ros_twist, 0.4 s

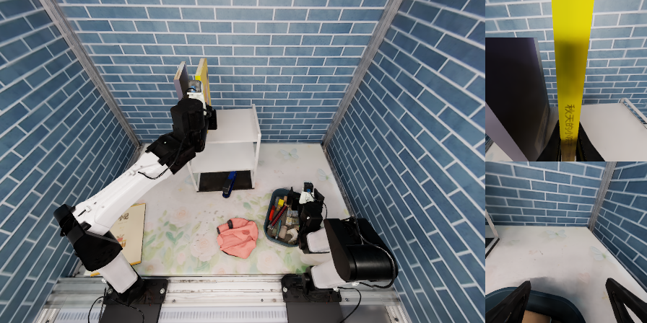R 349 -336 115, 96 -20 -19, -18 -98 13, 93. L 471 67 459, 100 3 -7, 2 -100 -4, 15. Camera -56 -58 802, 64 -1 -77, -1 -100 1

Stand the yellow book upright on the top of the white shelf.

right_twist: {linear: {x: 0.000, y: 0.000, z: 0.000}, angular: {x: 0.00, y: 0.00, z: 0.00}}
right_gripper: {position: 0.093}
left_twist: {linear: {x: 0.006, y: 0.017, z: -0.009}, angular: {x: 0.02, y: 0.01, z: -0.01}}
left_gripper: {position: 0.000}
